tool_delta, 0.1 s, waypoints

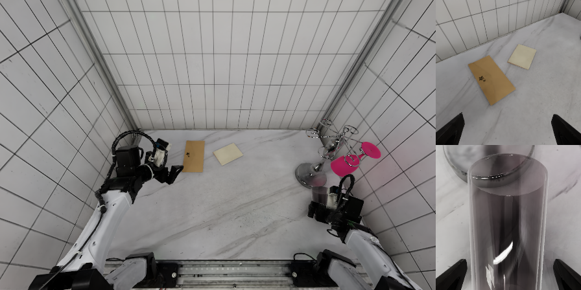R 449 761 275, 18 80 57, 95 0 -30, 94. L -183 576 397, 50 52 69, 82 -2 -57, 93. Camera 800, 0 76 65, 100 0 0

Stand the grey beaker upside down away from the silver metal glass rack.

R496499505500502501460 L501500500500500499501
